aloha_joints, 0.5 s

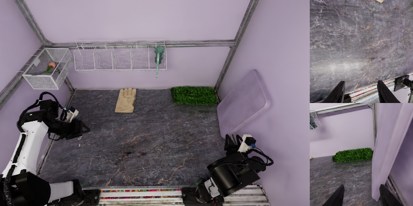R joints -69 81 9 69 -70 7, 235 -478 163, 100 2 -3, 1 -99 -15, 57. L joints 13 74 71 -75 29 -1, 253 277 212, 27 -44 -86, 11 -87 48, 49. Camera -127 -72 895, 63 -1 -77, -2 -100 0
[0.224, 1.291, 1.241, -1.308, 0.501, -0.017, 0.54, -1.209, 1.409, 0.158, 1.206, -1.230, 0.118, 0.63]

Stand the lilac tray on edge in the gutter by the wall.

done
